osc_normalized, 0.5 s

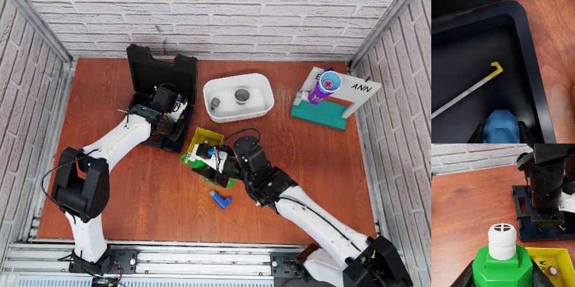R 273 14 188, 26 85 -46, 96 -29 2, 44. L 438 120 34, 28 -14 -95, -46 -89 0, 30. Camera 67 -30 911, 34 0 -94, 2 -100 1

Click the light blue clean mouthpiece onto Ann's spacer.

[0.000, 0.000, 0.000, 0.000, 0.000, 0.000, 1.00, -0.175, -0.023, 0.566, -0.281, -0.008, -0.134, 1.00]
